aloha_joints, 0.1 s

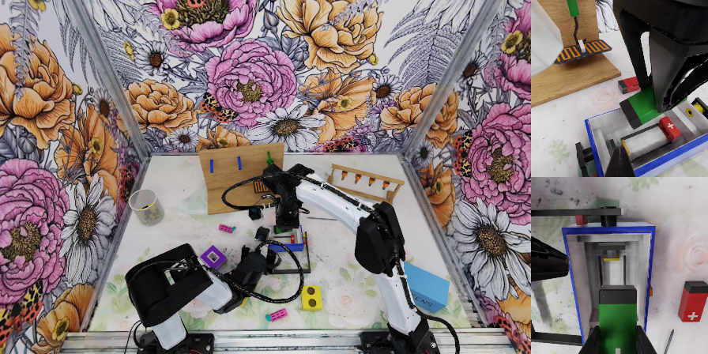R joints 42 128 115 -75 -2 -49, 325 -1 98, 2 6 -100, 100 1 2, 25. L joints -55 97 19 57 -31 -11, 281 54 81, 89 -35 -30, -37 -93 -1, 0. Camera -134 67 880, 65 -1 -76, -1 -100 0
[-0.955, 1.692, 0.338, 0.997, -0.548, -0.188, 0.00, 0.725, 2.227, 2.006, -1.310, -0.038, -0.848, 0.27]

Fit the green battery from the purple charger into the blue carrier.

[-0.955, 1.692, 0.338, 0.997, -0.548, -0.188, 0.00, 0.735, 2.242, 1.991, -1.316, -0.011, -0.839, 0.17]
